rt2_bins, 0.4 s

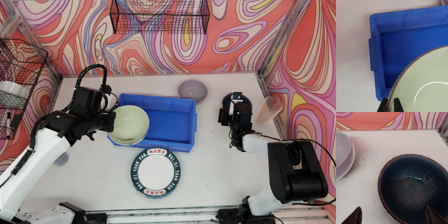R 425 -313 101, 86 -12 -49, -11 -99 5, 71. L 324 182 222, 59 -15 -79, -26 -97 -1, 9. Camera -80 -19 848, 56 -2 -83, -3 -100 0

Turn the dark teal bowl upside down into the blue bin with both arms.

0 135 130 131 126 148 132 80 101 107 112 128 132 107 255
